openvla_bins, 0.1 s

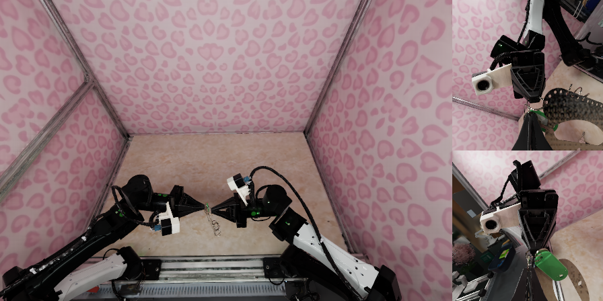R -33 186 587, -100 4 -6, -7 -28 96, 2. L -80 175 590, 100 10 -1, -9 94 34, 1. Camera 885, -1 -64 -77

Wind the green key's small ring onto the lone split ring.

128 129 127 129 128 129 0 128 128 128 128 128 128 0
